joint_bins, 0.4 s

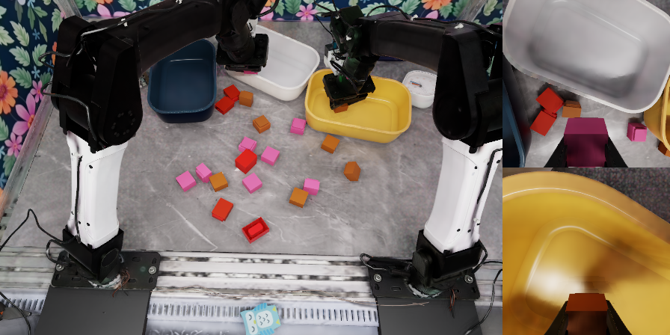R joints 18 119 88 -49 2 2, 408 -179 40, 16 2 -99, 28 -96 3, 31. L joints -32 120 106 -51 -2 -25, 432 39 129, 36 -18 -91, -15 -98 14, 31. Camera -133 20 693, 48 2 -88, 3 -100 0

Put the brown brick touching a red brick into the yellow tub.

128 131 123 136 128 128 51 132 164 180 125 131 152 52
